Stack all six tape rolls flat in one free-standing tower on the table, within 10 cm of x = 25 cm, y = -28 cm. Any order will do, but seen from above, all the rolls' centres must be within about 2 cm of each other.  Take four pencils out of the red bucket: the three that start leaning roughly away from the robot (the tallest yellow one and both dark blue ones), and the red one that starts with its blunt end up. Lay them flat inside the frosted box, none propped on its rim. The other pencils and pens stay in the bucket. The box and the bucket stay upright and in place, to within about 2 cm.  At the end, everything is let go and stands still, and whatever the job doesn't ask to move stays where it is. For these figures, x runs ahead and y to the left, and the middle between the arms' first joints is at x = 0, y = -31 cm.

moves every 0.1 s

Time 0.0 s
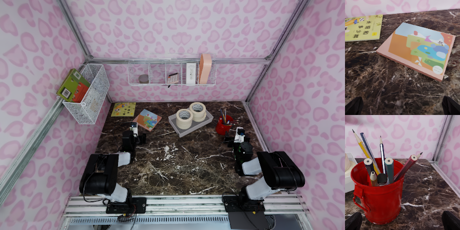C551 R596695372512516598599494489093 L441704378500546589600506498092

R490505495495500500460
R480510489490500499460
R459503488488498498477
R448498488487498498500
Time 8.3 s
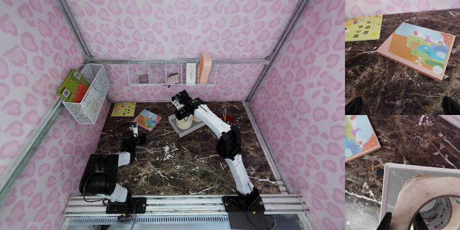C551 R509689399471586542582500557025 L441704378500546589600506498092

R488451438504488505500
R484448419505485506500
R480450414507483509500
R479469415507483508500
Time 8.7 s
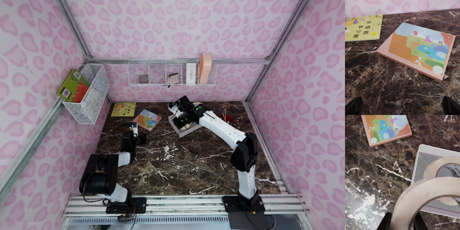C551 R505677374462584538573502568025 L441704378500546589600506498092

R481491416506483506500
R483513421505484504500
R484525425504485503500
R485537433504487503500
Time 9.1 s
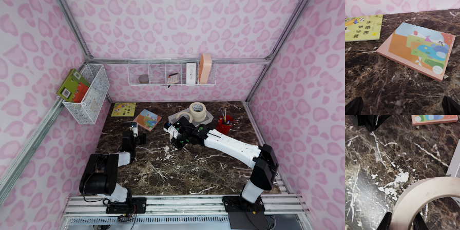C551 R500682348455584531560502580025 L441704378500546589600506498092

R486544441504489503500
R491550455503491502500
R494552465502493501500
R497543483503496502500
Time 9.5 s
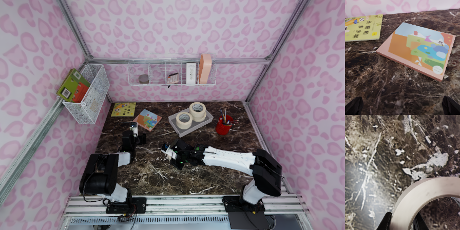C551 R499703327454586522547502588025 L441704378500546589600506498092

R497537494503498502500
R498531500502500502500
R500527501
R503522500501500500500
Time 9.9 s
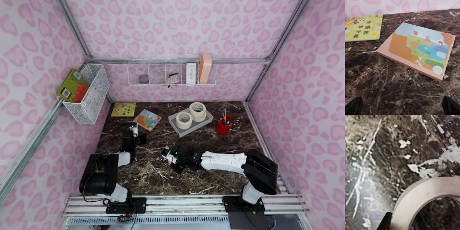C551 R499712326453585523546502589025 L441704378500546589600506498092

R504519499501500499500
R504515499
R505512499
R505510499
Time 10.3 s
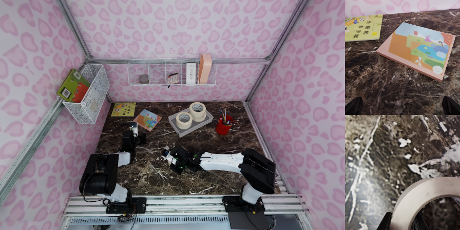C551 R498714326452585523546502589025 L441704378500546589600506498092

R506509498
R506509498500500497527
R507510498500500497527
R507510497500500497517
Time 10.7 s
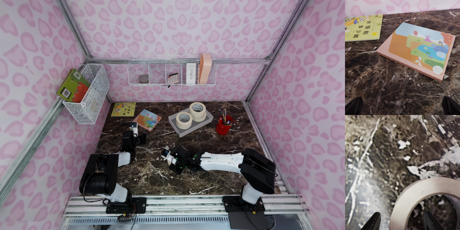C551 R498714327452584524546501589051 L441704378500546589600506498092

R507509497499500497500
R505507497
R502503498
R502502498
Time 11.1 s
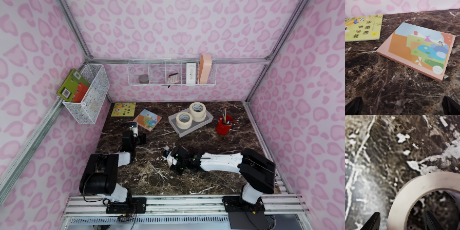C551 R499716326453585524546500589051 L441704378500546589600506498092

R502502499
R501502498
R501501499
R501501499
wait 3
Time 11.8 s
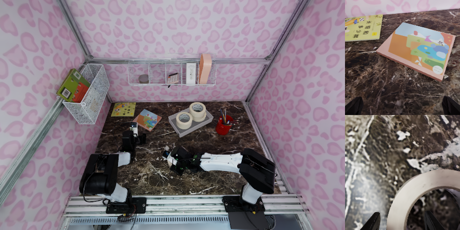C551 R500716326454586523546500589051 L441704378500546589600506498092

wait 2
R506489496499500498500
R512478493498500496500
R515461495498501497500
R514444498499502500500
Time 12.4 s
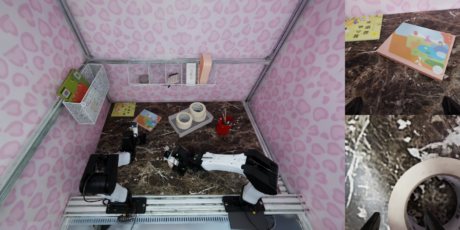C551 R503712324459589521546500589051 L441704378500546589600506498092

R516434518500506502500
R521433536500509502500
R527443557499511501500
R531452567499512500500
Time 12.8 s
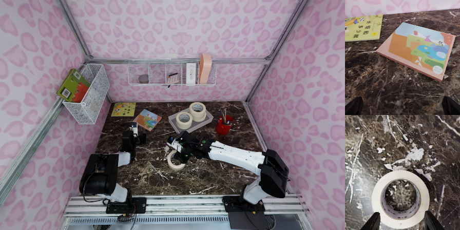C551 R508693338459587528555500583051 L441704378500546589600506498092

R530464570498511499500
R527476572497510498500
R527487573497510498500
R528490574498511499500
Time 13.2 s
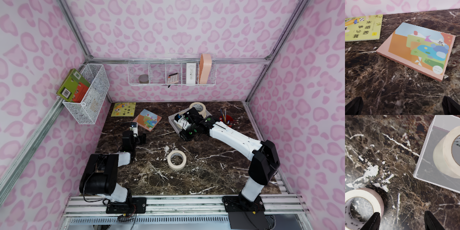C551 R517685365465587534568499574051 L441704378500546589600506498092

R527491576500512501500
R525491579502513503500
R525494579504512505500
R527496579505512506500
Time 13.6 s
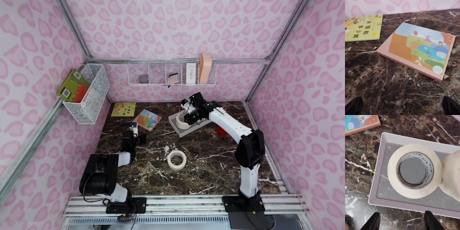C551 R525684392469586541579499562051 L441704378500546589600506498092

R526500570504509506500
R523502563504507506500
R517502545503504504500
R511501531502502503500
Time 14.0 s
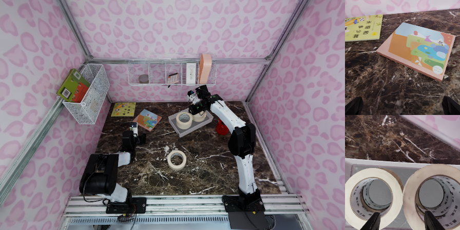C551 R534687412471583547584499554051 L441704378500546589600506498092

R505497516
R500494508501499503500
R499493503501499503500
R499494503
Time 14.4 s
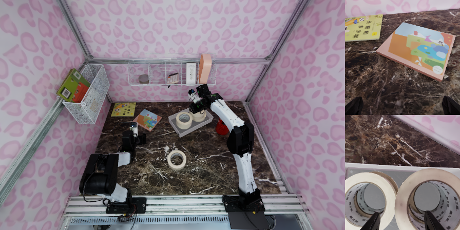C551 R535688414471583547585499553051 L441704378500546589600506498092

R500494503
R500494503
R499494503
R500495502
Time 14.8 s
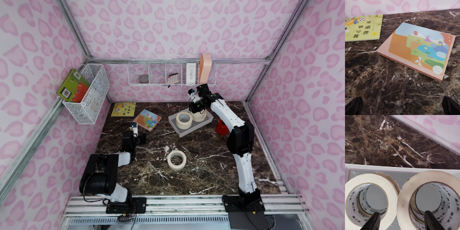C551 R534687414469582547584500554051 L441704378500546589600506498092

R501497502
R501500501
R502500502
R501500501
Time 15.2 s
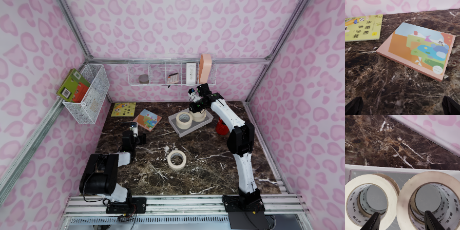C551 R534686414469582548584501554051 L441704378500546589600506498092

hold
hold
R499511507502500500495
R498523513503501501495
R498534512501501500493
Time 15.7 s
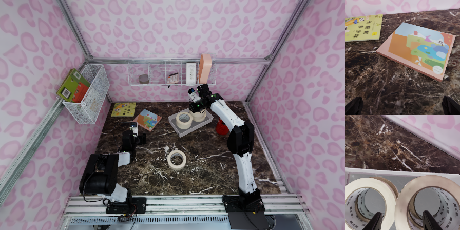C551 R534688416468581549584500554046 L441704378500546589600506498092

R499540507498501499500
R500529504
R500516502
R500506502
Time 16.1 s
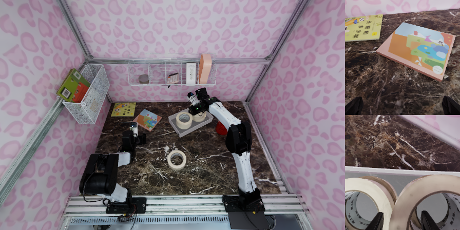C551 R533696417469582548584501554043 L441704378500546589600506498092

R501503501
R501504500500500499495
R501505499499500499495
R501505499499500499492
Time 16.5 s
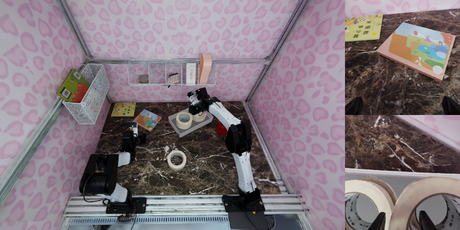C551 R533696418468581549584500554038 L441704378500546589600506498092

R501505499499501499492
R501505499499500499492
R501504499499500499492
R501502500500500500492
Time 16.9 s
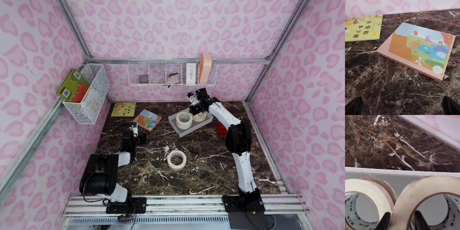C551 R533697417468582548584501554026 L441704378500546589600506498092

R501501500500500500492
R501501500500501500492
R501501499500501500495
R501501500500501500495
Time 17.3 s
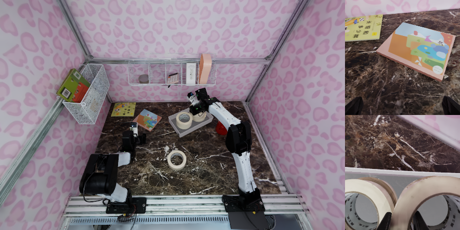C551 R533697417468582548584501554025 L441704378500546589600506498092

R502495497498500499506
R502488494496500499500
R501477497498500499500
R500467501500500500500
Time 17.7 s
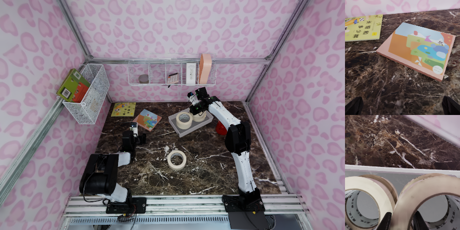C551 R534696417469584546584501554025 L441704378500546589600506498092

R499469502
R499474502503500501500
R500484499
R500486500
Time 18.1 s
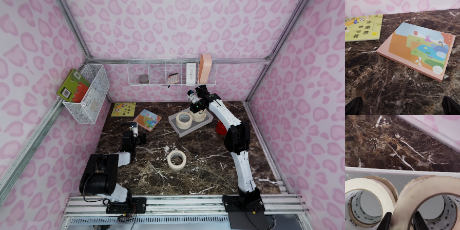C551 R533692417469584546584501554025 L441704378500546589600506498092

R500485501503500501500
R499485502503500501500
R499485502503500501500
R499485502503500501500
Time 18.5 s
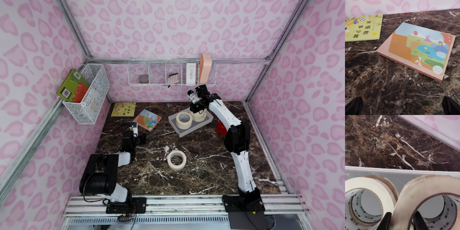C551 R533692417469584546584501554025 L441704378500546589600506498092

R499487502503500501500
R499491501
R500493501
R500493501
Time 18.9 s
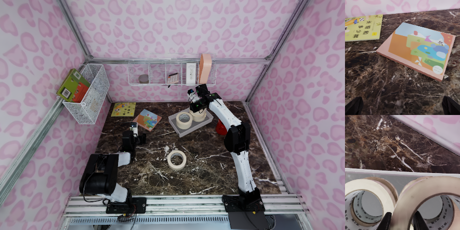C551 R533690417469583546584501554025 L441704378500546589600506498092

R500493500
R500495500
R500496500
R500496500
R500496500
R500497500
R500497500
R500497500
R500497500
R500497500
R500497500
R500498500
R500498500
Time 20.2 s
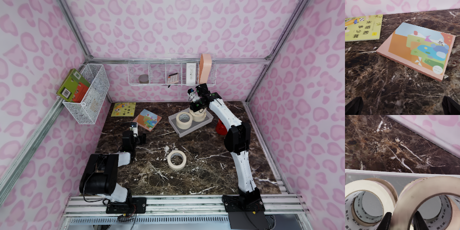C551 R533689417469583547584501554025 L441704378500546589600506498092

hold
hold
hold
hold
R495494488500499500500
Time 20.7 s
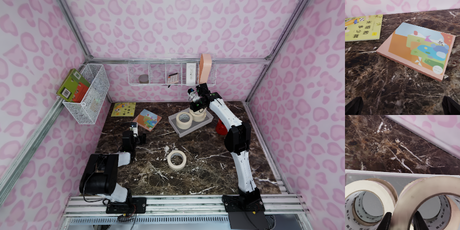C551 R533689417469582547584501554025 L441704378500546589600506498092

R490485475501498500500
R482477453501495500500
R471469437502492500500
R462470426502489501500
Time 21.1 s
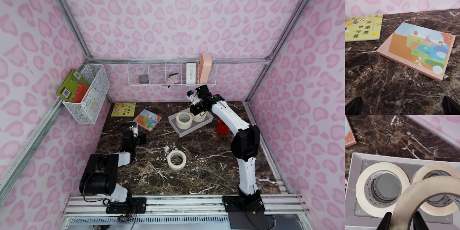C551 R532682405469583546582499557025 L441704378500546589600506498092

R460474422502489500500
R462484422501488500500
R465492424500488499500
R464499425502485499500
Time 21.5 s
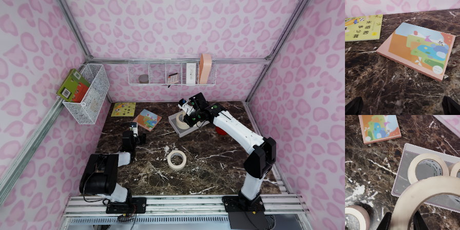C551 R519671377461581543571497570025 L441704378500546589600506498092

R463503425503483498500
R462517426503480499500
R460527428503478500500
R462539432500484502500
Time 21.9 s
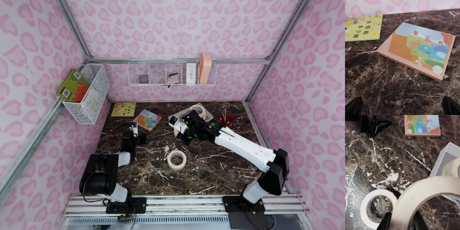C551 R506673347451580534552495585025 L441704378500546589600506498092

R462545434498490503500
R468553448497496504500
R474559460497500505500
R485558481497503504500
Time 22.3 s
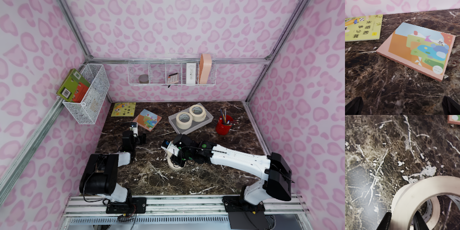C551 R499690327448582525542499591025 L441704378500546589600506498092

R491553493498504503500
R492540502499504502500
R493536502499503500500
R496534500499502498500
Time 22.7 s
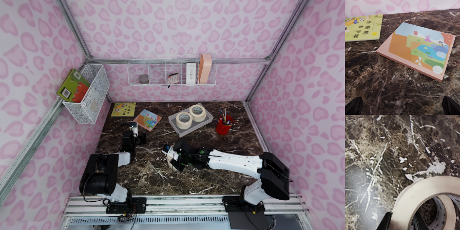C551 R498697327446580527544500590025 L441704378500546589600506498092

R499534498498502497500
R500530497498501497500
R500526497497501497500
R500523497498501497500
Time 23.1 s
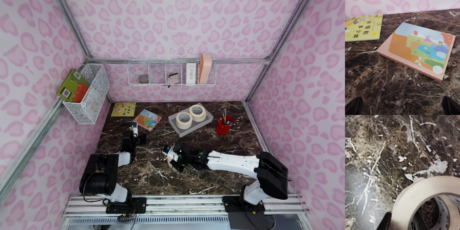C551 R498700327446580527545500589025 L441704378500546589600506498092

R500522497498501496500
R501522496497501496527
R501523496497501496527
R502521495497500496517
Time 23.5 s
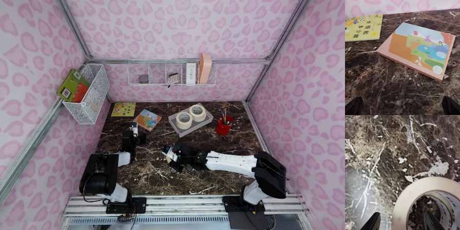C551 R497703327446580528545500589051 L441704378500546589600506498092

R504517495497500496500
R504509497498500497500
R502503498
R502502499
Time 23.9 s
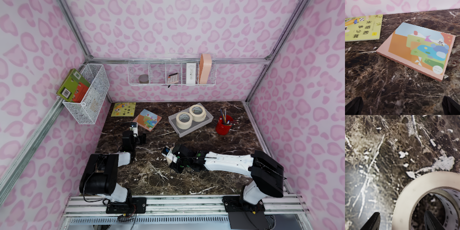C551 R498705327448581526546500589051 L441704378500546589600506498092

R502502499
R502502499
R502502499
R501501499
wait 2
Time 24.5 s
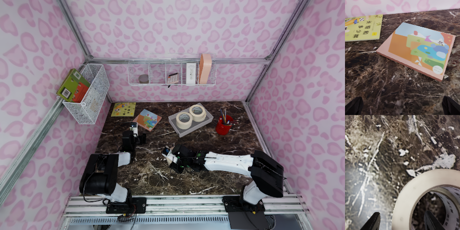C551 R498706326449582526546500589051 L441704378500546589600506498092

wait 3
R499498500
R499498500
hold
R505489497499500499500
R511479494498500497500
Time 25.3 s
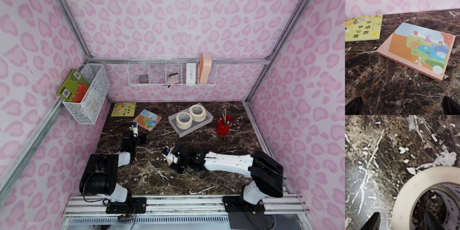C551 R499706326450583525546500589051 L441704378500546589600506498092

R514464494498500497500
R515450495
R516444509499499500500
R518446522498498498500
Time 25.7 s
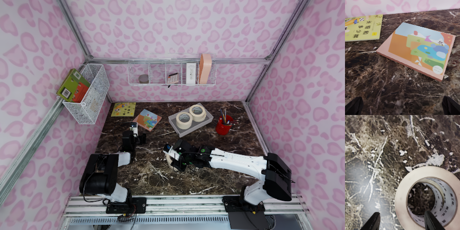C551 R501695325451584525545500589051 L441704378500546589600506498092

R521458545497498496500
R522470560496497495500
R521492567495495492500
R519508568493494491500
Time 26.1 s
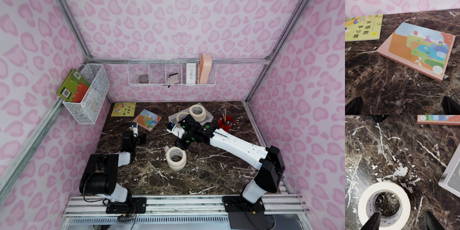C551 R506681350454585526549500587051 L441704378500546589600506498092

R516517565493493492500
R514519565494493494500
R513522565496493496500
R513524565497493497500
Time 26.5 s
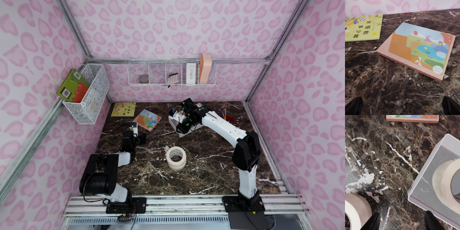C551 R510688376459589522549500587051 L441704378500546589600506498092

R513524557498494498500
R513523549498494499500
R511518532498495500500
R507512522499495501500
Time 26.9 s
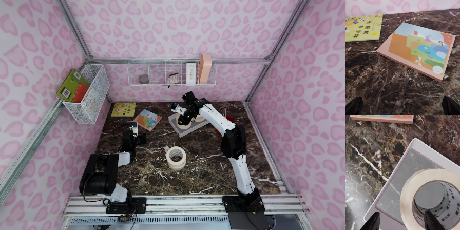C551 R514695393461589522547499588051 L441704378500546589600506498092

R504506508498496501500
R502502502498496502500
R501501498498497502500
R501502498498497502500
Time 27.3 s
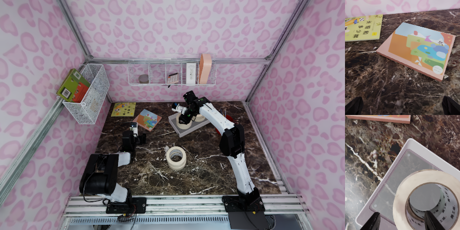C551 R514696395460589521546499589051 L441704378500546589600506498092

R501502498498498501500
R501502498
R501502499
hold
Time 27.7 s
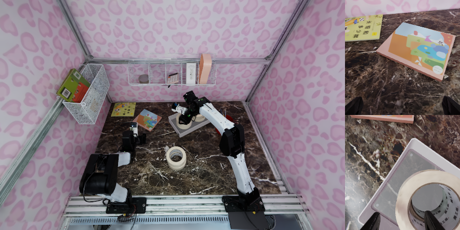C551 R514696394459589520544501590051 L441704378500546589600506498092

R501501501
hold
hold
hold
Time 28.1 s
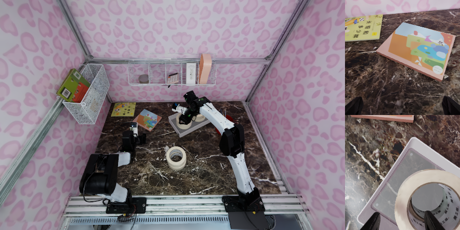C551 R514696395459589519544501590051 L441704378500546589600506498092

hold
R498513505502500501495
R495525509503501502495
R496535507501501501493
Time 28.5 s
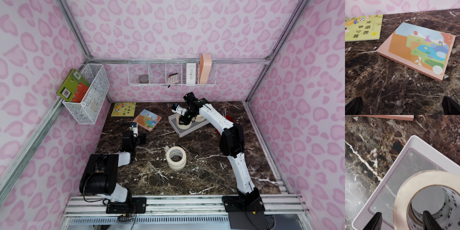C551 R514701395459589519544502590046 L441704378500546589600506498092

R497533504500501500500
R496519504
R497511503
R498504502
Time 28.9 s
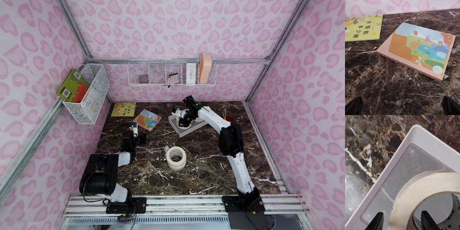C551 R514707396459589519544502590043 L441704378500546589600506498092

R499503501
R499504500500501500495
R499504499500501500495
R500503499500501500492
